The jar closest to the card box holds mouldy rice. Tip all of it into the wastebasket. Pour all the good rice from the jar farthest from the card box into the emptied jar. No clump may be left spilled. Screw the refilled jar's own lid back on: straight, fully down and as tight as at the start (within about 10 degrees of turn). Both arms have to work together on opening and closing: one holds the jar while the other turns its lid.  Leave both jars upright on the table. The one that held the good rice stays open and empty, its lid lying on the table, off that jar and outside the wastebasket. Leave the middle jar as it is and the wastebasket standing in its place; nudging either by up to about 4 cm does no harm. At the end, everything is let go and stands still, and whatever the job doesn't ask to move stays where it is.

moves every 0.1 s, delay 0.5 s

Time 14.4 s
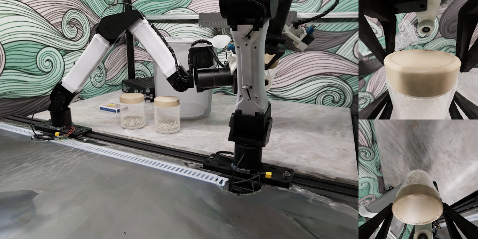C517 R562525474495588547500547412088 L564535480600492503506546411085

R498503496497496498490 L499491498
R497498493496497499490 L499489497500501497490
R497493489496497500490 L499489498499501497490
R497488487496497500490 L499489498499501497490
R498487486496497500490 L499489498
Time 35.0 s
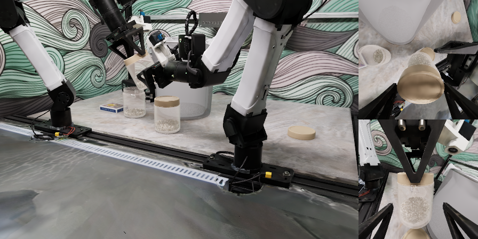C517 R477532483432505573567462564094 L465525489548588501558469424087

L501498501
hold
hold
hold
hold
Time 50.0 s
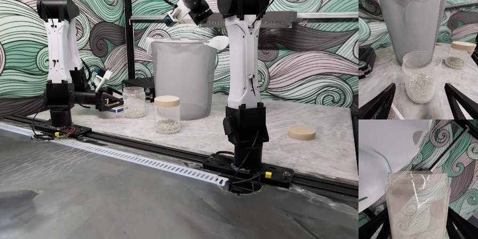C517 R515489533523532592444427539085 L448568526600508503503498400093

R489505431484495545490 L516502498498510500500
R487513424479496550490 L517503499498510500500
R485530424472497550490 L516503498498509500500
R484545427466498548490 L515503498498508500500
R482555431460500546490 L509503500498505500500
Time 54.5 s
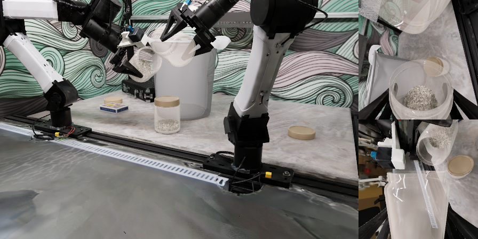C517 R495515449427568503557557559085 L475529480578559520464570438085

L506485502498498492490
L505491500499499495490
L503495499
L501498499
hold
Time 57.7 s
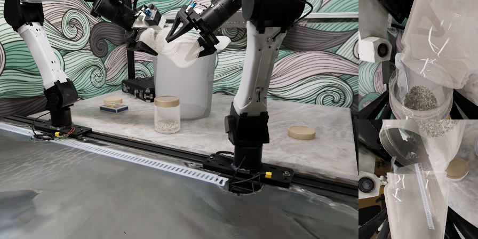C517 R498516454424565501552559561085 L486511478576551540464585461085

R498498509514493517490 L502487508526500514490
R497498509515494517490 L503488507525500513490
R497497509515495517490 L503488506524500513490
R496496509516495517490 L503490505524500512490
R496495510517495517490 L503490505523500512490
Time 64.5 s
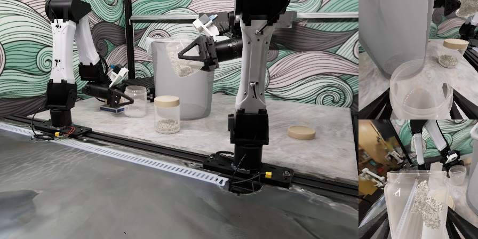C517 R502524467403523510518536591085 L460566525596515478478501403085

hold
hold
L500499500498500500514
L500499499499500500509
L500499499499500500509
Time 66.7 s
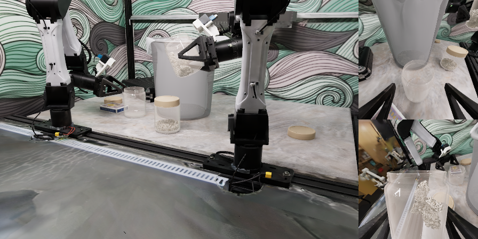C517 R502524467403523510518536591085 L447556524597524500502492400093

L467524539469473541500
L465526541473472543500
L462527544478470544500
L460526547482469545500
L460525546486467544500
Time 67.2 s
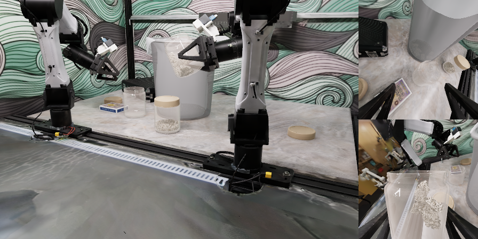C517 R502524467403523510518536591085 L439548536584554507531463413093

L462524546488466543500
L469523541491466539500
L475521538492468535500
L485517530495476525500
L493512524497483517500
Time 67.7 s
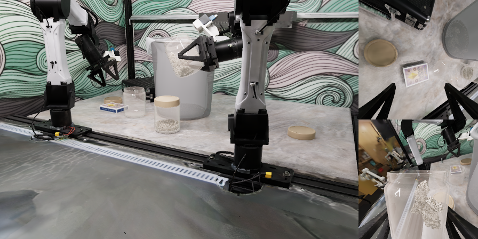C517 R502524467403523510518536591085 L430556551550586504570462439093

L496505515500490510500
L498500509501495507500
L498497506502498505500
L499497506502499504500
L500497507502500503500
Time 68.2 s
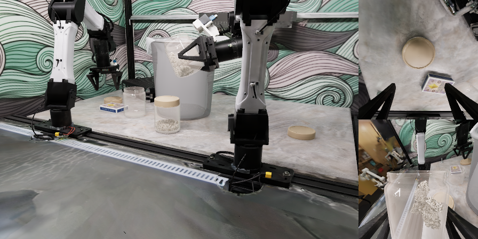C517 R502524467403523510518537591085 L422566566507600498597492475093

L500497507502500503500
L500498507502501503500
L500501503
L499502501
hold
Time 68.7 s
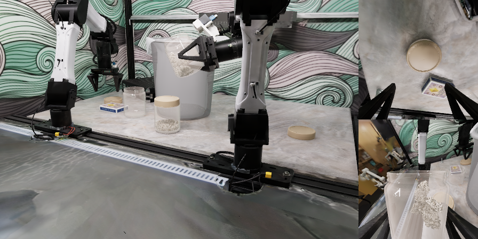C517 R502524467403523510518537591085 L421568567503600496598497482093

hold
hold
hold
L507508503502499498500
L514515506505498498500
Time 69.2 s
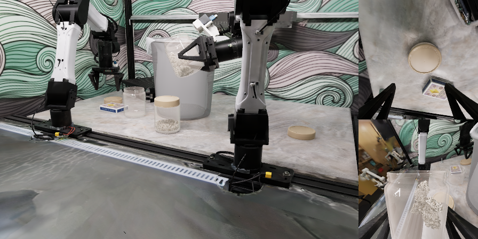C517 R502524467403523510518537591085 L421567569500600498598500482093

L516527504504499498500
L515536499
L508533500499500499500
L504527503498500499500
L503516510
L503509514499500499500
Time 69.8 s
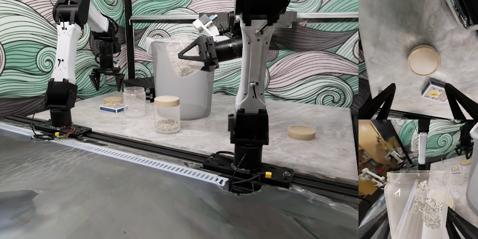C517 R502524467403523510518537591085 L422568570500600500598500482093

L502503520
L500500522502500498500
L499500512
L498500503
L497500499
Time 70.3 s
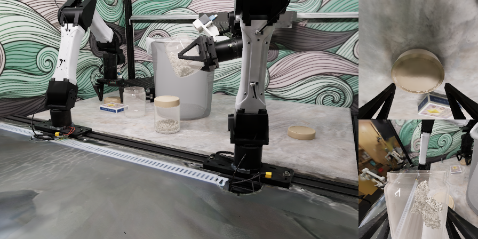C517 R502524467403523510518537591085 L425580570499600497598500482093

L497500499
L497500499
L498500499
L498500499
hold
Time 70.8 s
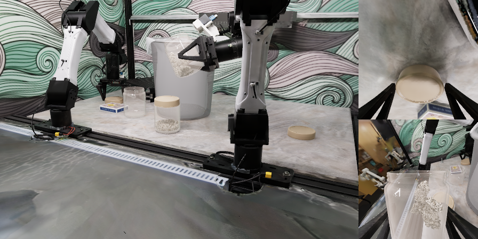C517 R502524467403523510518537591085 L426580576500600499598500482093

hold
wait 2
R497507511509499495490 L500500500500499500460
R493515521517498489490 L500500500500499500460
R483517530526498484490 L500500498499499500460
R475516537532499481490 L499500496498499501460
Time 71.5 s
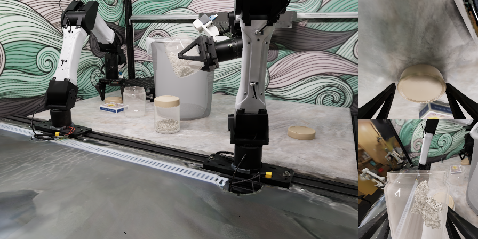C517 R502524467403523510518537591085 L425580576500600498598500481093

R468509540534502483490 L498490493497498501460
R465500545536506486490 L498480490496497501490
R463492547536512491490 L501465478495493502490
R461484549537516495490 L505452467495489503490
R463477550537522500490 L510441452497484503490
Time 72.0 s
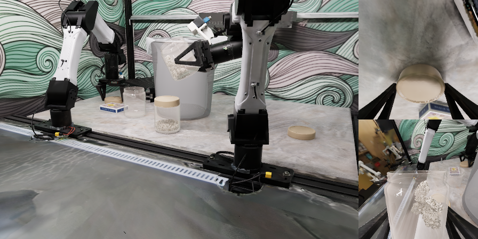C517 R498528469404528509516525596085 L425580575500600498598499481088

R466469553537527505490 L515432443499481503490
R476466555537535510490 L517432437501478502490
R484461556537540514490 L515437433500476501490
R497466554533544516490 L514442434500474499490
R508469551530546518490 L515444436502473497490
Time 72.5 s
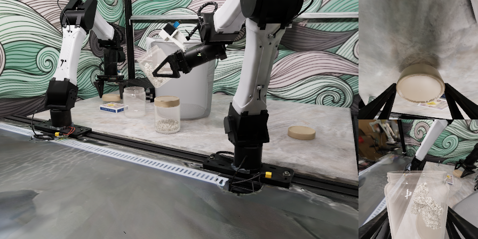C517 R481533475409538517515493599085 L425574569499600491599500487088

R512478539523538515490 L517444437504472493490
R512484528518529511490 L518444438505471491490
R511474523516521511490 L520445439505470486490
R509465521516516511490 L522445441505470483490
R507460521516513511490 L526445444505471478490
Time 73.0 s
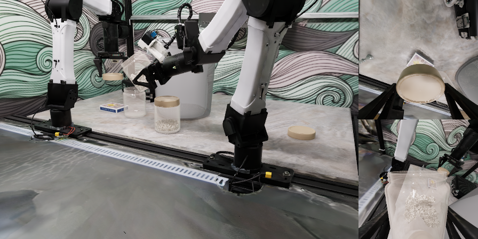C517 R470538483418529549540469586085 L433547550501600496600499509088

R506459519516511510490 L529446444503473474490
R505463517514510509490 L531454442498477473490
R505465516513510509490 L533461442494481473490
R504466515513509509490 L534475443490486478490
R503469513512507508490 L535485446488490482490
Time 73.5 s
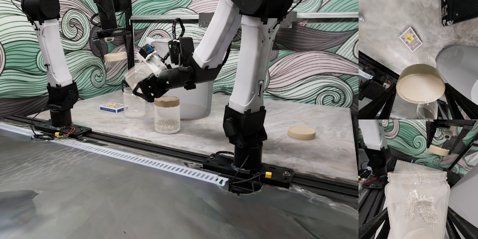C517 R471545486429526565556465575085 L442525527517598508592482536088

R503471510510505507490 L533498455489494487490
R501475507509503506490 L531509464490497491490
R500479505507502505490 L521517479494498496490
R499483503505501504490 L515518489497498497490
R499488502503500502490 L510510497499498497490
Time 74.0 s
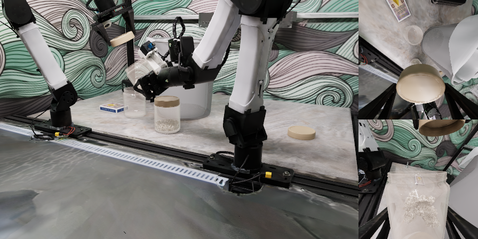C517 R472542488432521570561463570085 L454511502542590510577459549088

R499494500 L507503499501498496490
R499497499 L506496500501499495490
L504497500501499495490
L503497500501499496490
L503497500501499496490
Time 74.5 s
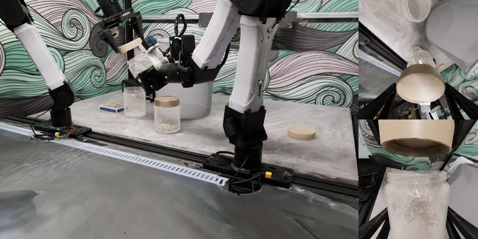C517 R473537491434513574566461565085 L462517490544590499577463553088

L502497500501499497490
L501499500
hold
R500503500
R500503500
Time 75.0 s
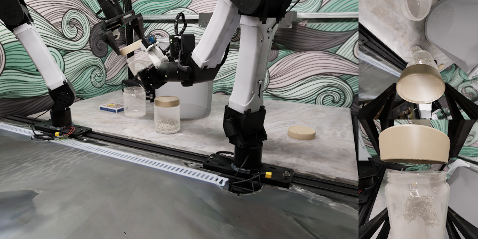C517 R472536491434511575566461564085 L463517490545589500576462553088

R500503500
R500502500
hold
hold
hold
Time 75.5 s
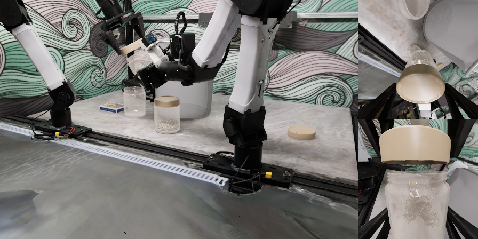C517 R472535491434511575566461564085 L463517490547588500574460553088

hold
L504501498498502496490
L508502497496504492490
L508504498496503493490
L508503500498502494490
L509503500499501496490
L509505501500501497490
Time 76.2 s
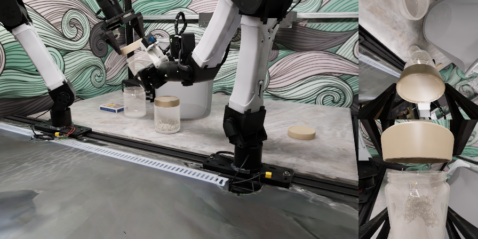C517 R472535491434512574566461565085 L463517490547588501574460553088

L509506500
L509507500
L507509500
L506511500499500500490
L504507500
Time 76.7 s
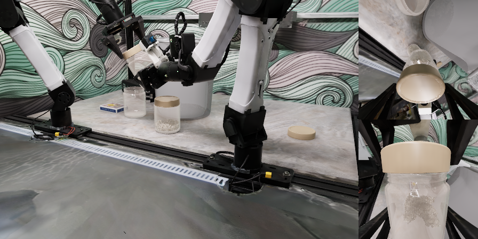C517 R472536491434512574566461565085 L465520489551586498573458554088

L502503500
R500498500 L502502500
R500498500 L502502500
R500498500 L502502500
R500498500 L502501500
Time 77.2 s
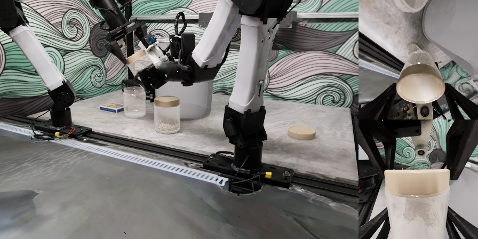C517 R472536491434512574565461565085 L467523489552586498573457553088

R500498500 L502501500
R500498500 L502501500
R500498500 L502501500
R500498500
R500498500
R500498500
R499498500
R499498500 L501501500511518500490
R499498500 L500501500522536499490
R499498500 L500500500528546498490
R499497499 L499500500530549498490
R499497499 L500501500530549498490
R498497499 L499500500531550498490
R498497499 L499500500531550498490
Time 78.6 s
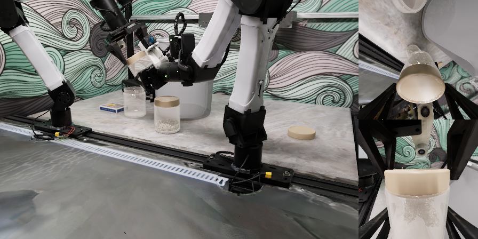C517 R473536491435513575566461565085 L467524490552586498576455548088

R498497499 L499500500531550498490
R498497499 L499500500531550498490
R498497499 L499501500531550498490
R498497499 L499500501530547498490
R499497499 L499500501529545498490
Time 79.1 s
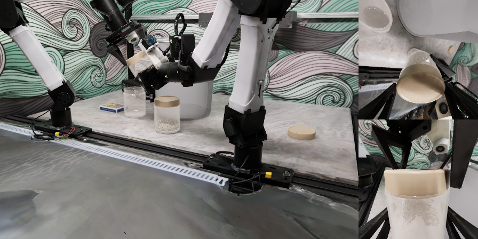C517 R473537491435513575566460564085 L467524490551586498586449494088

R499496500 L500499501520531498490
R499496499 L500499501512518499490
R498497499 L499499500508512499490
R497497498500498502490 L499499500507511499490
R497497498500498502490 L499499499507511499490
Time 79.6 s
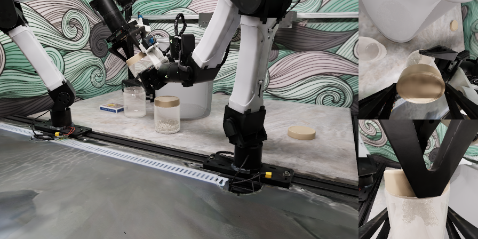C517 R473537491435513575566460564085 L467525490551586497562461432088

R497497498500498502490 L499499499507511499490
R497497498500498502490 L499499499507511500490
R497497498 L499499499507511499490
R498498498 L499499500507511499490
R498497498 L499499499507511500490
R498498498 L499499499507511500490
R498498498 L499500499507511500490
R497498498 L499500499506511500490
R497500497 L497501498505510501490
R496501497 L497503497504509502490
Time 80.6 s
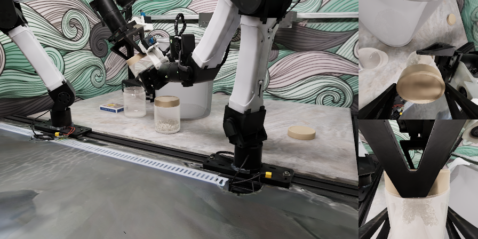C517 R473537491436513576566459563085 L467525490552586498554465423088

R496502497499497500490 L496503497504508502490
R496502497499497500490 L496504497503508503490
R496502497 L497504497503507503490
R496503497499497499490 L497504497502506503490
R496503497 L497503497502505502490
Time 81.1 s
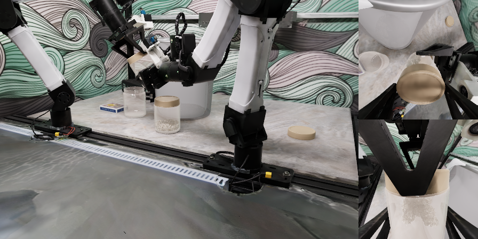C517 R474536492437511576568460562085 L467524491554584499552466421087

R496503497 L498502497501504502490
R496502497 L498502497501504501490
R497503497499497499514 L498502498501504502490
R497502497499498499510 L498502498501504501490
R497502497499498499509 L499502498501504501490
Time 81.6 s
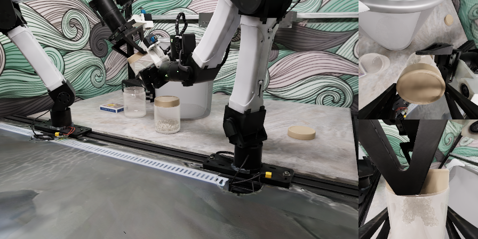C517 R474535492437511577568461562085 L467524491554584499549468419087

R513519508497509493500 L505493504497492496490
R524537518493516489500 L510482507496486490490
R525541519492518488500 L511481507495485490490
R524541519491518488500 L511482506495485490490
R522539518491517488500 L510485505495486492490
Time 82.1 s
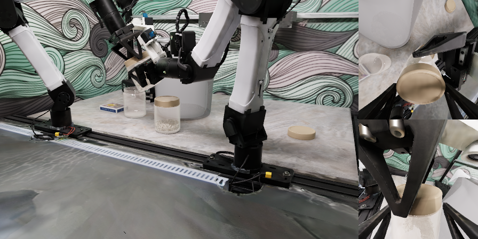C517 R468528488425502567561463570093 L464528488546589496539475411087

R524533509490515489500 L508489504495487494490
R526528498490512490500 L507492503495489496490
R532517485492511492500 L503496503496491498490
R535507476493510494500 L499498504498493501490
R532499478497509497500 L486503507503495506490
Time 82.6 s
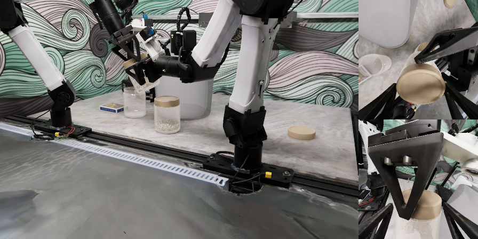C517 R468529487424502565560462570094 L464527489547588496537476411087

R528493484499509499500 L472507510507497512490
R520500496498509498500 L457516508511503520490
R514508503496508497500 L446523507514509526490
R511513507496508496500 L456539502512517530490
R510513508496508496500 L469552498510523533490
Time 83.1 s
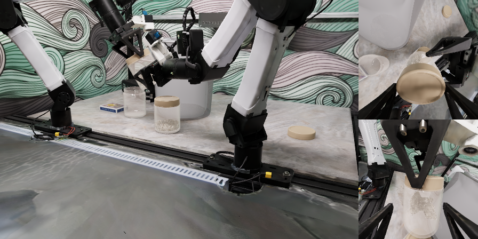C517 R474532482428510569561461569094 L466525489551586496542471414087

R510511508497508497500 L489565499506521532490
R510510508497509497500 L502573500502517532490
R509508507497508498500 L504567503501509525490
R508506506498507498500 L501558503501505518490
R507503505499505499500 L491544500501502513490
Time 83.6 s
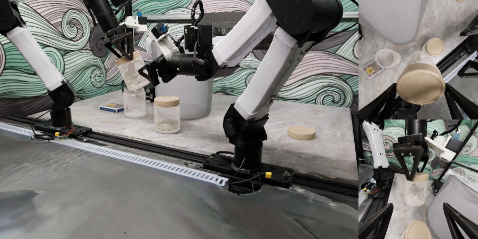C517 R479527476428507569562461568094 L457527492539592505538489408087

R504500503500504500500 L483536498500501512490
R502498501 L477530496500501513490
R500497500 L474528495499501514490
R500497500 L473524495499501514490
R499497499 L474520495499501514490
